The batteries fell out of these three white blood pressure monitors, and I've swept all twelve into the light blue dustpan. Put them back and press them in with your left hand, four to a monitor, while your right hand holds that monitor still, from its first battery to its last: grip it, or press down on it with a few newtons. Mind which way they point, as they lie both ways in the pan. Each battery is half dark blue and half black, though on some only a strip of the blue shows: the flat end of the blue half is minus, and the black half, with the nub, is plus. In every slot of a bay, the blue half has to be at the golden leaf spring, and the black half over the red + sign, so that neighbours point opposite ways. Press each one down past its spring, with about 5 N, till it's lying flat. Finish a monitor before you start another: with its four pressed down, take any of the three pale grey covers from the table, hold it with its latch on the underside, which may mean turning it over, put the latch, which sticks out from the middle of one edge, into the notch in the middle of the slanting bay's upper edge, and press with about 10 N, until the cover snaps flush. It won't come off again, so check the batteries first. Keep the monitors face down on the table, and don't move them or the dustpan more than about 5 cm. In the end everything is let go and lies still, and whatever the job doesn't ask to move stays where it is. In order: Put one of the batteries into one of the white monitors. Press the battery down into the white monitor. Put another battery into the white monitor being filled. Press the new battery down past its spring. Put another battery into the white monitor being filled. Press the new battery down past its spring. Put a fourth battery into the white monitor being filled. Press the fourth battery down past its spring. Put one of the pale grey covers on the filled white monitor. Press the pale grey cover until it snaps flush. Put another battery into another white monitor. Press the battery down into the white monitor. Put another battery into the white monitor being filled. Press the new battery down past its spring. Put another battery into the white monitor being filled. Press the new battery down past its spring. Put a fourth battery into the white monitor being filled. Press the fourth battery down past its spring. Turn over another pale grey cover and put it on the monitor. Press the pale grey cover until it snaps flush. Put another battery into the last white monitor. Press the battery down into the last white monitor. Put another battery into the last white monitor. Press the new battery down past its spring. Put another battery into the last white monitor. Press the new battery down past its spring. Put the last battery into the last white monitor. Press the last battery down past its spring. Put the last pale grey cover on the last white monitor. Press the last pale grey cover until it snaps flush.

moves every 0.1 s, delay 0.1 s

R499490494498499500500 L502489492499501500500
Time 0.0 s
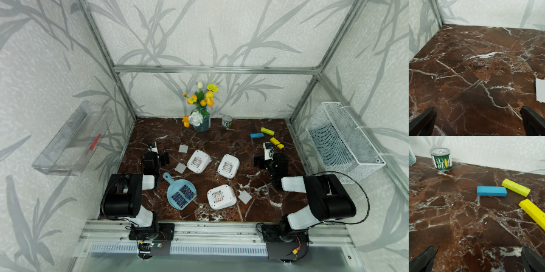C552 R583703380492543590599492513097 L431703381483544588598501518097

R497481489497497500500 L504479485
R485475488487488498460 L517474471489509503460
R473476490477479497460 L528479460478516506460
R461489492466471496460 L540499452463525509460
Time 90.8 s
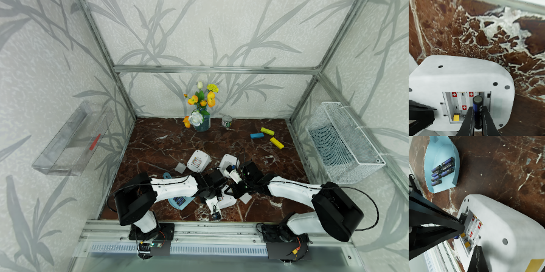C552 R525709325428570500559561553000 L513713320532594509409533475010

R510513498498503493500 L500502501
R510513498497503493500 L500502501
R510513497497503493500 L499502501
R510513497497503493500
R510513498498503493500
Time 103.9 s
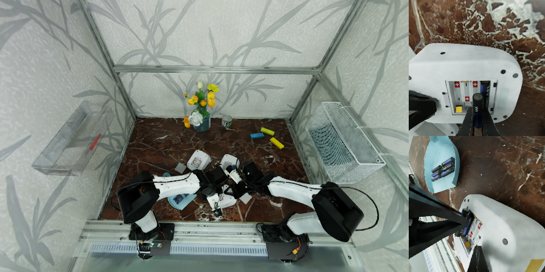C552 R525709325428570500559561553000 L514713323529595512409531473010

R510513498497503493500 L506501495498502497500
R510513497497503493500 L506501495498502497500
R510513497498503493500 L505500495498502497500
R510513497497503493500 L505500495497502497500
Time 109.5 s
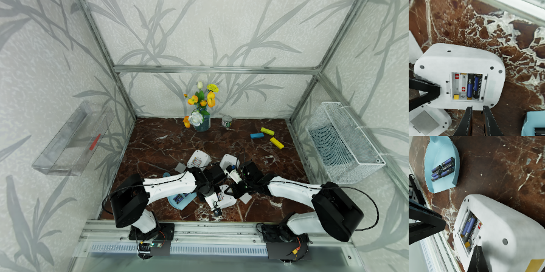C552 R525709325428570500559561553000 L509705320527596508413528458014

R510513497497503493500 L456494497485443506500
R510513497497503493500 L454496496486440505500
R510513497497503493500 L454496496487439505500
R510513497497503493500 L455496496489439504500
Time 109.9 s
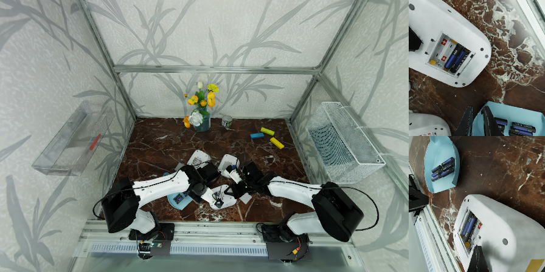C552 R525709325428570500559561553000 L498704320517598507447515417014

R510513497497503493500 L457498496490439505500
R510513497497503493500 L457499495491439505500
R510513498497503493500 L457500495492439505500
R510513497497503493500 L457502495493438505500
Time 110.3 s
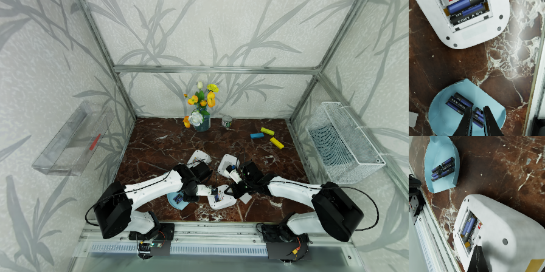C552 R525709325428570500559561553000 L486704319508600504502504400014

R510513498497503493500 L457503495494438505500
R510513498497503493500 L461513497495445505500
R510513497497503493500 L464522498496452505500
R510513497497503493500 L475526500498468503500
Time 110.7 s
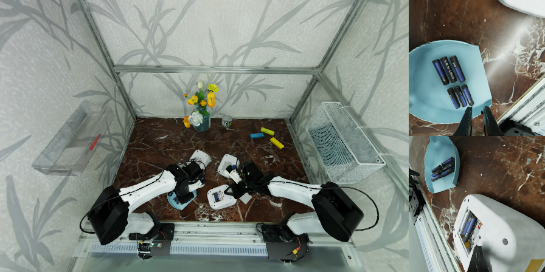C552 R525709325428570500559561553000 L475708318501600499556499417014

R510513497497503493500 L486525504501482501500
R510513498497503493500 L496517507503491499500
R510513497497503493500 L498512508503496499500
R510513498497503493500 L499505508503497499500
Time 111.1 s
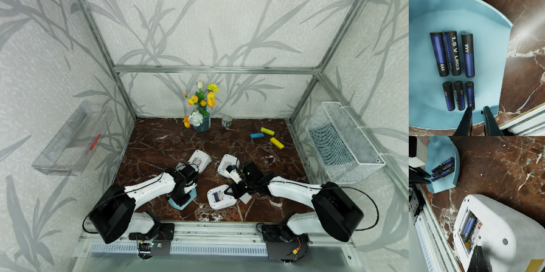C552 R525709325428570500559561553000 L470716317498600496572498430014

R510513497497503493500 L498502506503498499500
R510513497497503493500 L497500504
R510513497497503493500 L496499502
R510513497497503493500 L496498502
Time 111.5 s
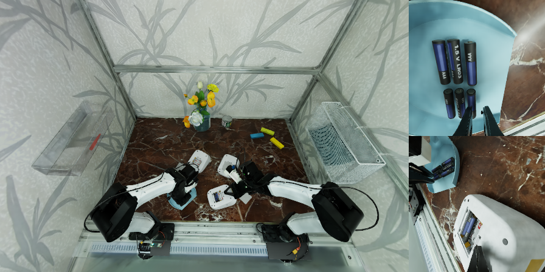C552 R525709325428570500559561553000 L470717318499600497572499431014

R510513497497503493500 L496498502
R510513497497503493500 L496498502
R510513497497503493500 L498498501
R510513497497503493500 L499498501
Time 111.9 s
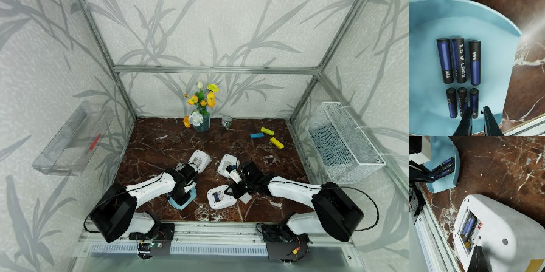C552 R525709325428570500559561553000 L469717319499600498573499432014

R510513497497503493500
R510513497497503493500
R510513497497503493500
R510513498497503493500
R510513497497503493500 L499500500
R510513498497503493500 L499501500
R510513497497503493500 L499502500
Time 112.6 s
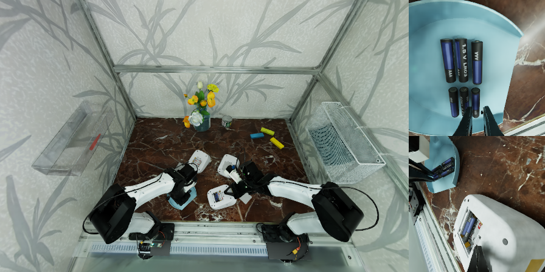C552 R525709325428570500559561553000 L469717319499600499574500432014

R510513497497503493500 L500503500
R510513497497503493500 L500503500
R510513498497503493500 L501503501
R510513498497503493500 L501505502
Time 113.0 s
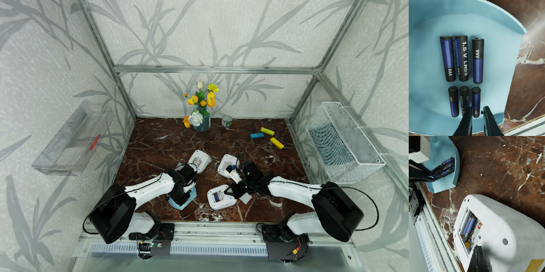C552 R525709325428570500559561553000 L469718319499600498574500432014

R510513497497503493500 L501507502
R510513497497503493500 L501510502
R510513497497503493500 L501511501
R510513497497503493500 L502509502
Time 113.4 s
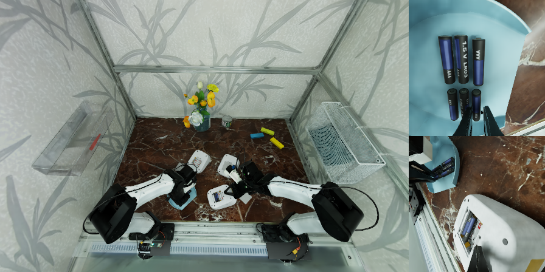C552 R525709325428570500559561553000 L469719319499600499574500433014

R510513497497503493500 L502506502
R510513498497503493500 L502504502
R510513498497503493500 L501504501
R510513498497503493500 L501503501
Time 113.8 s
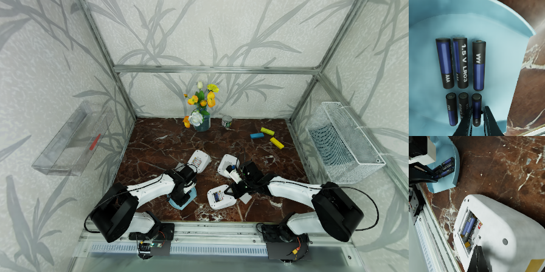C552 R525709325428570500559561553000 L469720319500600499574500433014

R510513498497503493500 L501503501
R510513497497503493500 L501503500
R510513497497503493500
R510513497497503493500
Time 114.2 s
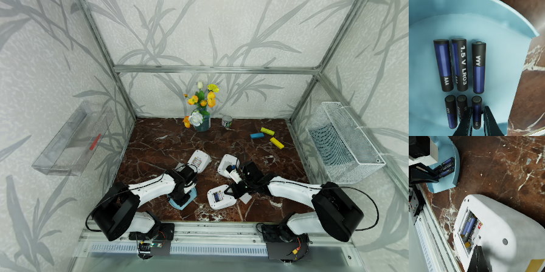C552 R525709325428570500559561553000 L469721319499600499574500432014

R510513497497503493500
R510513498497503493500
R510513497497503493500
R510513497497503493500
R510513497497503493500 L500500500500501500486
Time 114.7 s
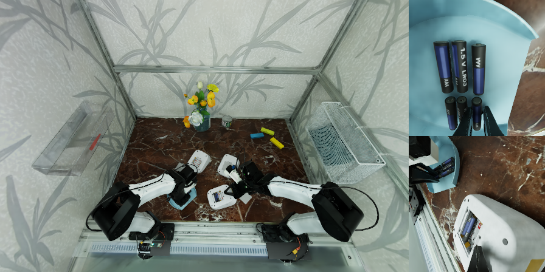C552 R525709325428570500559561553000 L469721319499600499574500432014

R510513497497503493500 L500500500500501500486
R510513497497503493500 L500500500500501500491
R510513498498503493500 L500500500500500500491
R510513498497503493500 L500500500500500500491
